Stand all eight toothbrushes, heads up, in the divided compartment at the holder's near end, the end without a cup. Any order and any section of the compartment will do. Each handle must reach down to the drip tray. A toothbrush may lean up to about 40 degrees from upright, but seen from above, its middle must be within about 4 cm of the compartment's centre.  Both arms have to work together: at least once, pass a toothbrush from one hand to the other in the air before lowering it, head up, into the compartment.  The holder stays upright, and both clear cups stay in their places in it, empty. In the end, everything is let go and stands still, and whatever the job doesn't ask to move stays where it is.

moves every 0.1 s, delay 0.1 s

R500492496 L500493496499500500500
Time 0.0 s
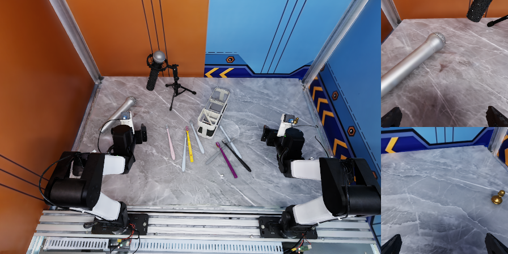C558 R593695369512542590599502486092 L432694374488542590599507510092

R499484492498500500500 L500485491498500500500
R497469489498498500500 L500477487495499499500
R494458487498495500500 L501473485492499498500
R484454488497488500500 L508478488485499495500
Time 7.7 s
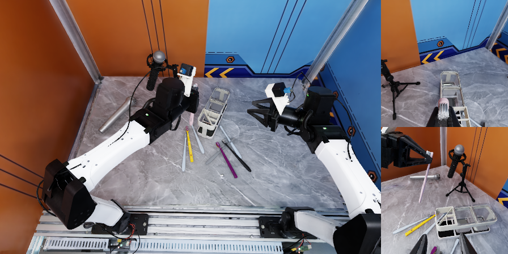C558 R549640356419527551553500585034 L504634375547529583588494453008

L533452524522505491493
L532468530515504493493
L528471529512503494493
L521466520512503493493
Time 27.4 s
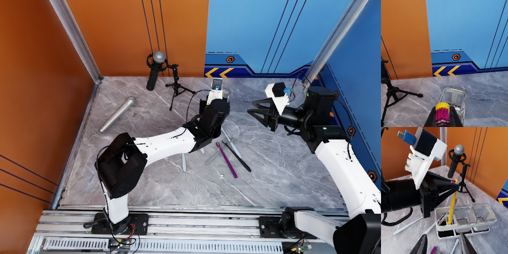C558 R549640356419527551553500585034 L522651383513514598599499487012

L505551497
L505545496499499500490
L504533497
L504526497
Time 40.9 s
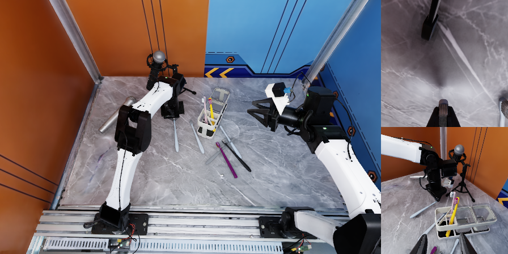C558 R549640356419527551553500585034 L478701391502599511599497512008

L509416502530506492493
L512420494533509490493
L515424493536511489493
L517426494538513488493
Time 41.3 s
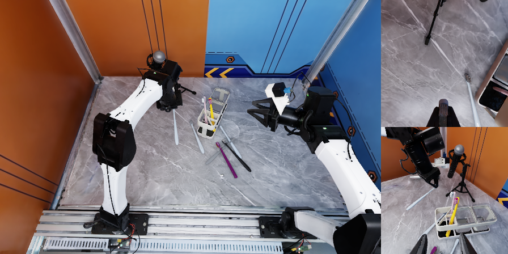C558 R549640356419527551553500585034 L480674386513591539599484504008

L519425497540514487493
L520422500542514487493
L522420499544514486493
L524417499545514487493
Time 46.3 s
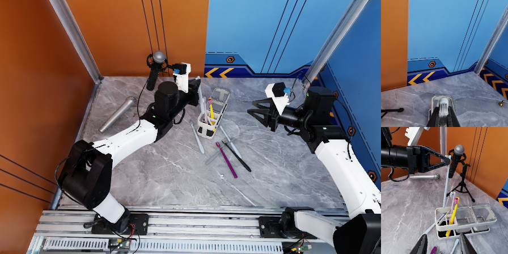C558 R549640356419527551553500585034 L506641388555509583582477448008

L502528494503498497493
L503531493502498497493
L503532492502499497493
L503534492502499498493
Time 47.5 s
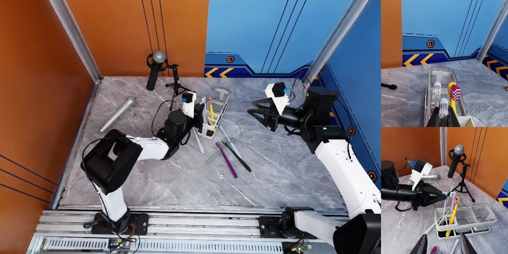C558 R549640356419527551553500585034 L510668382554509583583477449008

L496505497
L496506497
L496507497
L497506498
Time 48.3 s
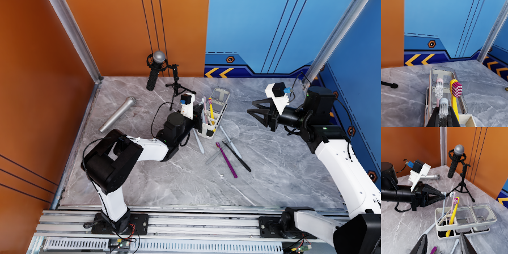C558 R549640356419527551553500585034 L509669382553508584583476450008

hold
R497489493504498503508 L500501500500501501520
R494479485507496507508 L500501500500501501520
R490476471510492513505 L500500500500501501516
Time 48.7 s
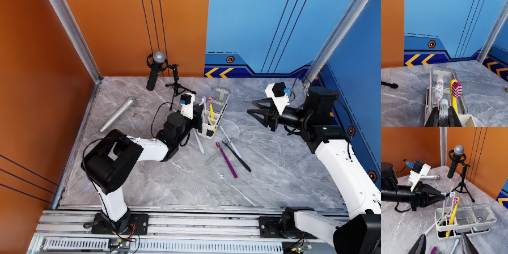C558 R549640356418526552553499585039 L509668382553508584583476450018

R486477460510489517500 L500500499
R483485452508485519500 L499493498
R481487448507482520500 L499486497500500500500
R480488446507480519500 L494476492
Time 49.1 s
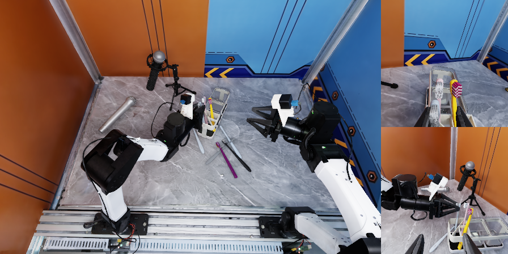C558 R545637342411507544544501590042 L509669381553509584583476450026

R481486445507479518500 L490465486
R481484443507477515500 L483468476495498499500
R482485441507477513500 L480481469489497501500
R483488444506478510500 L482510465478495503500
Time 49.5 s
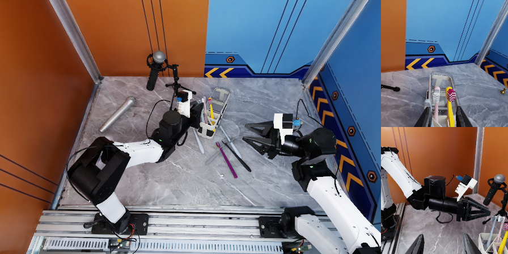C558 R538637326403491523523503597042 L505658376553508584583474450026

R485491448505479509500 L485533464468493506500
R490492461504484506500 L489547466461490507500
R493495472502489505500 L490552468456487508500
R497496484501494503500 L490544470457483508540
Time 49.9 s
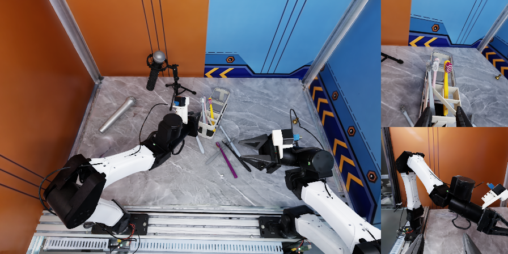C558 R534636314401485506506500600042 L504666366549532581586466461026

R498498492500497502500 L490535470459479509540
R499500498 L488536468461475512540
L486544466462473517519
R499503501496500500500 L484548464465472522511
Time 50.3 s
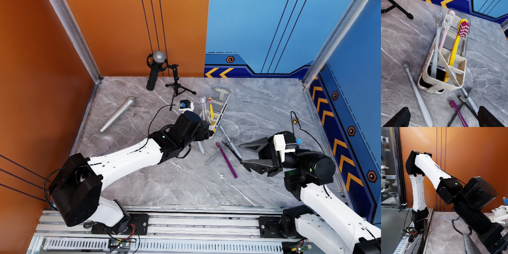C558 R534634310401483501502496600042 L506674359535563570592462488078

R499503502496500500500 L483545463469471525500
R499503502496500500500 L485538467476473525500
R499503502497500500500 L487531471481476524500
R499502502 L485521478487481520500
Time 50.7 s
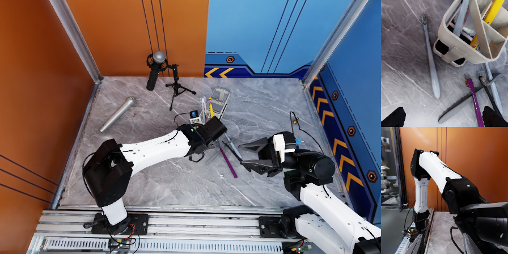C558 R533635310401483501501498600042 L510690349504586550597485519084

L484512484492485517500
L482502490496490512500
L483496494498493509500
L484494496499496507500
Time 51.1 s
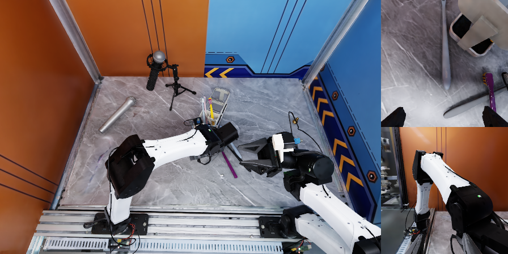C558 R533635310401483501501499600042 L510694346492589544595494529084

L487493497500497507500
L488493498500498506500
L489493499501498506500
L491495499500499505500
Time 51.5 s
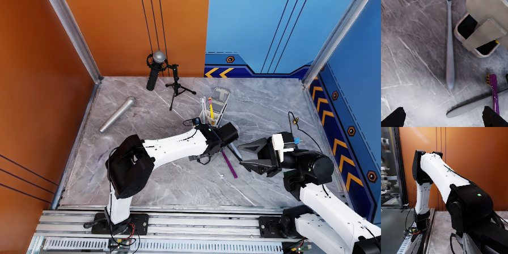C558 R533635310401483501501500600042 L509693346489589544595496532084

L492497498500499504500
L495499498499500503500
L497500498
hold
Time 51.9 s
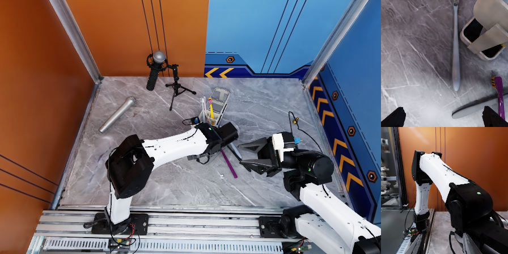C558 R533635311401483501502500600042 L506692345485589544595500533084

hold
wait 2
L504505506501501498500
L506510511503501497500
L502525517502501498500
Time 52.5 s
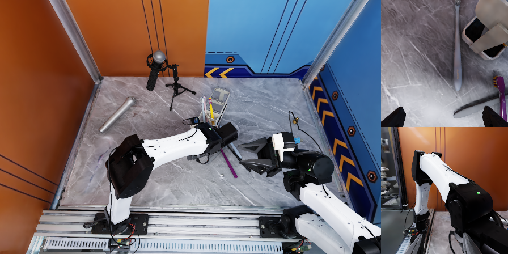C558 R533635311401483501501500600042 L507692345485589544595500532084

L497539521
L490547521
L487547522500500502500
L492536518
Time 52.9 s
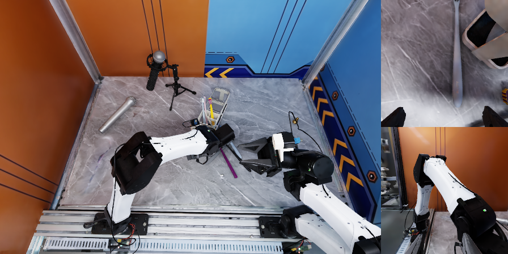C558 R533635311401483501501500600042 L505703350484588544595500532084

L496527514501501499500
L497518510
L496513507
L496510504
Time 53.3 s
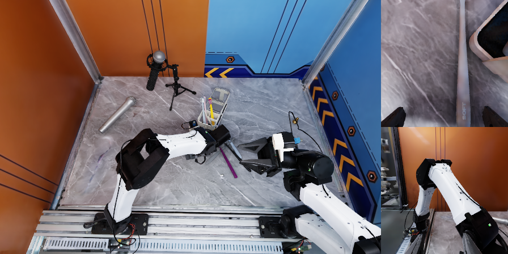C558 R533635311401483501501500600042 L505710354485588545595500532084

L495509502
L495508501499500501460
L494508501498500501460
L494508500498500501460
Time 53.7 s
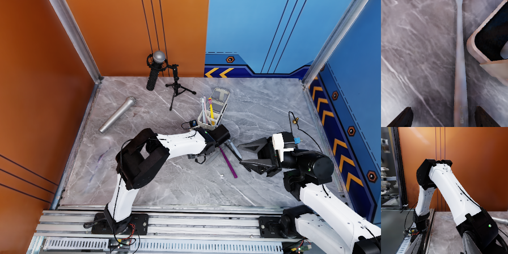C558 R533635311401483501501500600042 L505710354485588545595499532045

L495506500499500501480
L495506498498500501488
L495506496497501502500
L494506496497500502500
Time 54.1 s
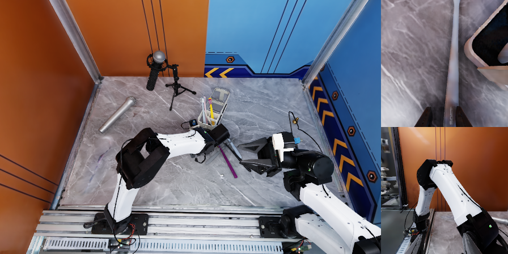C558 R533635311401483501501500600042 L505711356487587547595497532025

L494505496497500502500
L494505496497500502500
L494505496497500502500
L494505496497500502500
L495505496497500502500
L495505496497500502500
L494505496497499502475
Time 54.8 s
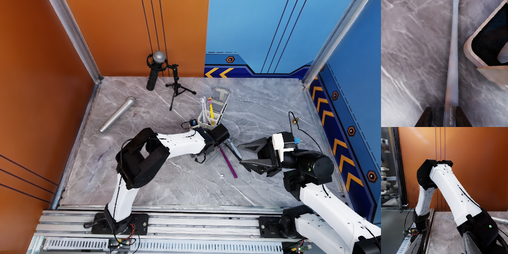C558 R533635311401483501502500600042 L505711356487587547595497531025

L494505496497499502475
L494505494497500503490
L496506493497500502500
L496506493497500502500
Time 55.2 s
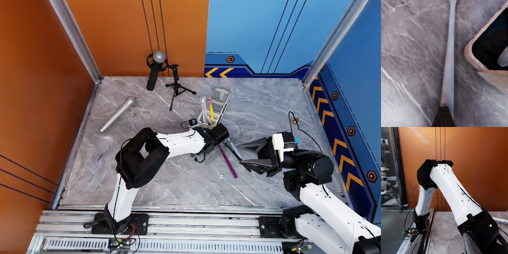C558 R533635311401483501502500600042 L505710356487587547595497532000

L496506493497500502500
L496506493497500502500
L497506493497500502500
L496506493497500502500
L496506493497500502500
L496506493497500502500
L496506493497500502500
L496506493497500502500
L496506493497500502500
L496506493497500502500
L497506493497500502500
L497506493497500502500
L496506493497500502500
L496506493497500502500
L496506493497500502500
L496506493497500502500
L496506493497500502500
L496506493497500502500
L496506493497500502500
L496502492496500502500
L495499490495501502500
L494495486491502502500
L493489483488503502500
L490483482482505500540
L490477482478506498540
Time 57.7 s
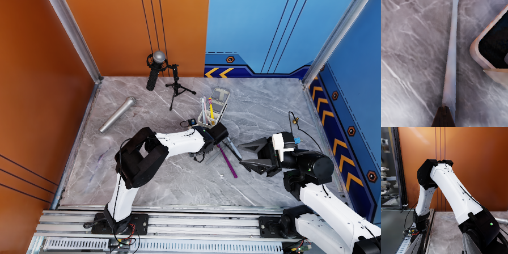C558 R533635311401483501502500600042 L502711354484590541595502531006

L497466494482505492540
L505458504486504488540
L511459509492504487539
L515461512498504488520
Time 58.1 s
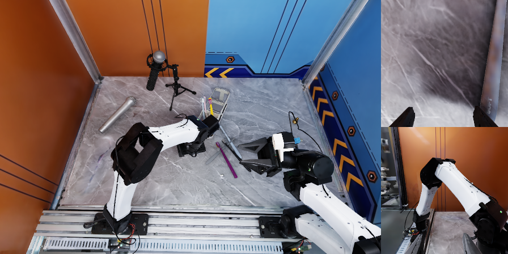C558 R533635311401483501502500600042 L494708350484598514595512529080

L517468511502504490500
L519473511506503491500
L519474514508502492500
L519475516510501492500
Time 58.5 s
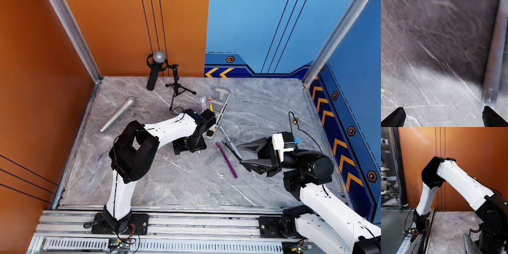C558 R533635311401483501502500600042 L494707348486599507596512526083

L519475518510501492500
L519475518511501492500
L518476517510501492500
L513481512508501494500
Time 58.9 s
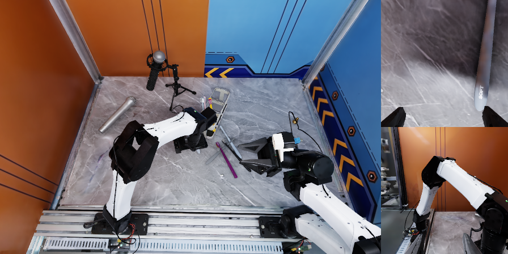C558 R533635311401483501502500600042 L496704350488599510596509526083

L508487509506501496500
L504493505504500498500
L501499502
hold
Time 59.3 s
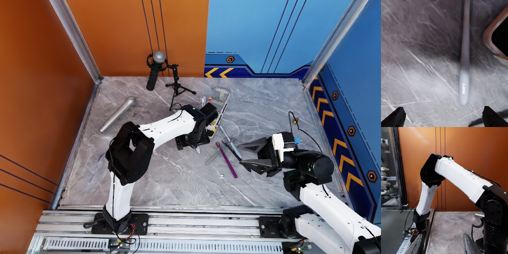C558 R533635311401483501502500600042 L498700353493599515596503526083

hold
hold
hold
hold
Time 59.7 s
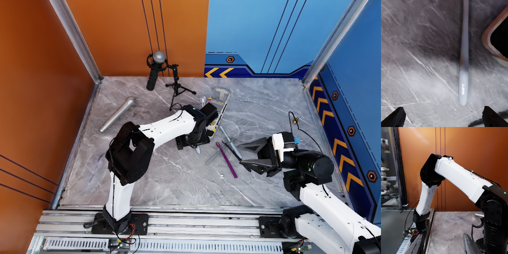C558 R533635311401483501502500600042 L498700353493598516596503526083

hold
L504506500499499498489
L510511502500497496489
L512522501499497496493
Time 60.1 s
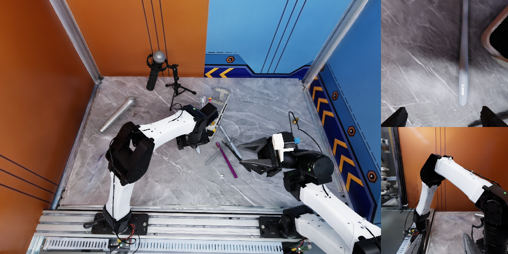C558 R533635311401483501502500600042 L499700353493598517596502527076

L511534499497497496500
L506539497495498498500
L502542496494498500500
L500534496494498500500
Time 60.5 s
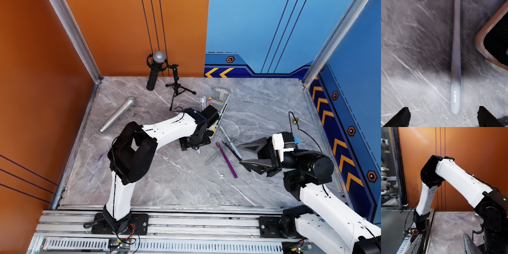C558 R533635311401483501502500600042 L501705354496598518596499528073

L500526497495498500500
L500520497496499500500
L500517496496499500500
L499517495495499501500
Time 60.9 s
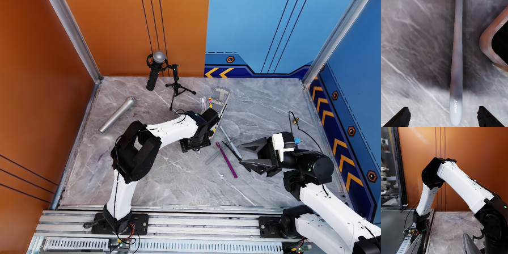C558 R533635311401483501502500600042 L502708354497598518596498529073

L498517494495499501500
L497517494495499501500
L498514494495499501500
L499509496497500501500
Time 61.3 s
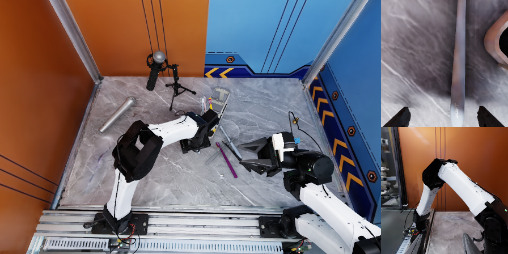C558 R533635311401483501502500600042 L502711354496599516596499529073

L500503498
hold
hold
L500500500499500500460
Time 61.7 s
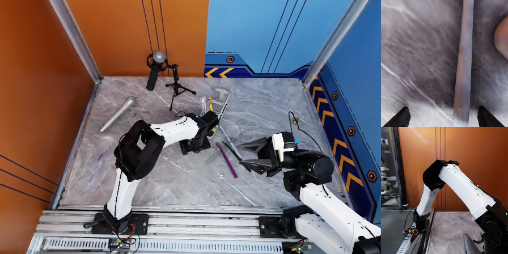C558 R533635311401483501502500600042 L501713353495599514596500529073

L500500500500500500460
L501500500500500500470
L500500500500500500492
hold
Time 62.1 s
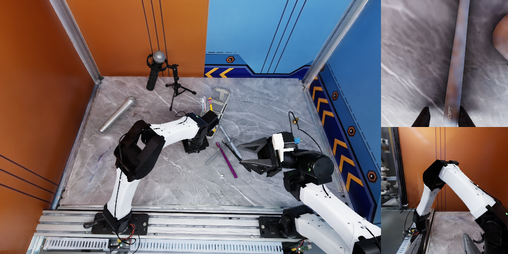C558 R533635311401483501502500600042 L502712353496599514596500529026

hold
hold
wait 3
L500500500500500500474
L500500500500500500474
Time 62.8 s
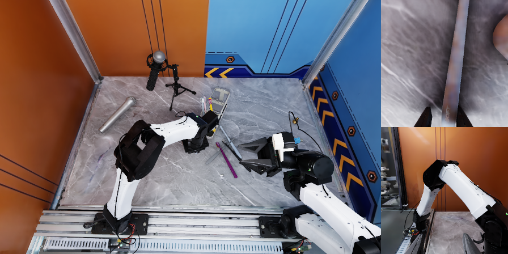C558 R533635311401483501502500600042 L502712353496599514596500529013

L500500500500500500488
L500500500500500500489
L500500500500500500489
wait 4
L498490500502499500490
L497480501504499501490
L494462497508500501490
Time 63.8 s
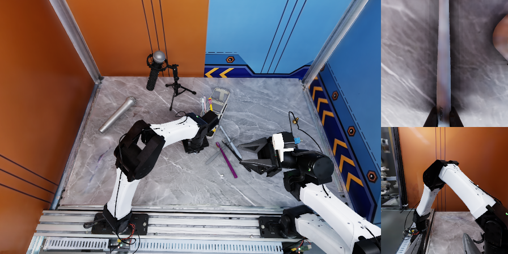C558 R533635311401483501502500600042 L502712353496599514596500529012

L492444494512500501490
L492426487515504498490
L493419480516509496490
L494427472513517493490
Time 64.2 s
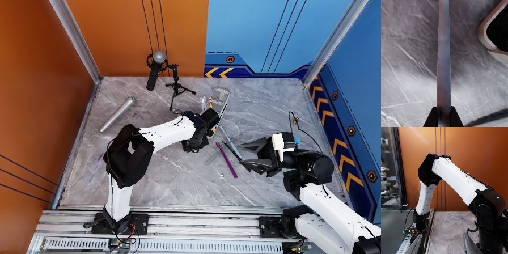C558 R533635311401483501502500600042 L501696349500597524596494527012

L495437468510524491490
L499446469508532487490
L505449471507537483490
L511452474509541480490
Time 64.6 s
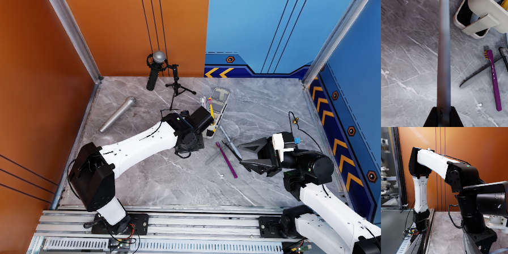C558 R533635311401483501502500600042 L499679339517594529598482502012

L517452477513543478490
L518457478517543477490
L519460478520543477490
L519463478523543476490
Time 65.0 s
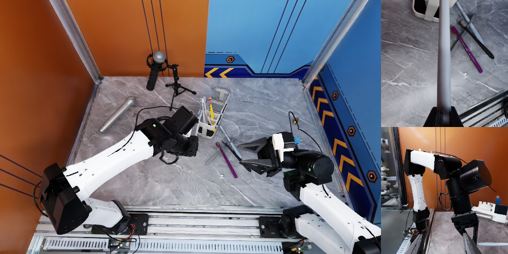C558 R533635311401483501502500600042 L500670331544586524587466464012

L519462480526542475490
L520463481530541474490
L521462482533540474490
L521466481536539474490
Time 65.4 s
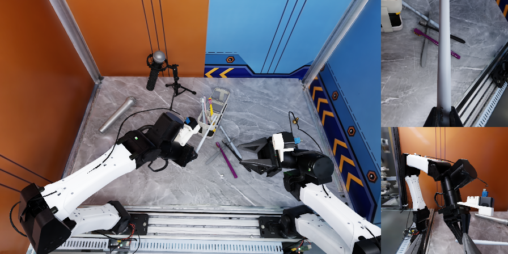C558 R533635311401483501502500600042 L502666324565574518564460434012

L520469482538538473490
L518475480539536474490
L516477480539534474490
L514477482537530476490
